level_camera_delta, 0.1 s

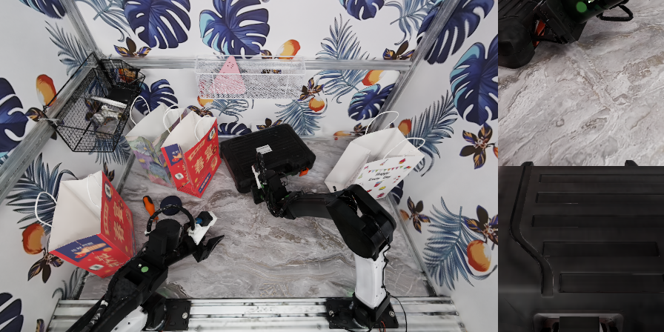R 46 758 505, -33 61 72, 91 -1 42, 34. L -96 685 283, 67 46 58, 65 1 -76, 56. Camera 808, 1 78 63, 100 -2 0

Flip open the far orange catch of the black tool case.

R497481505528500514489 L500500500500500500501
